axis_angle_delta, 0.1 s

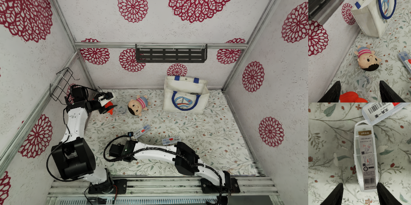R 175 180 51, 41 5 -91, 11 -99 0, 53. L 399 296 267, 63 -64 -45, -77 -42 -47, 58. Camera -128 59 886, 64 -1 -77, -1 -100 0

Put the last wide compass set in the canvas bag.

right position: -0.3 -0.3 0.0; rotation: -0.96 -0.23 -0.14 1.1; gripper: 5.3
left position: 0.0 0.0 0.0; gripper: 5.8
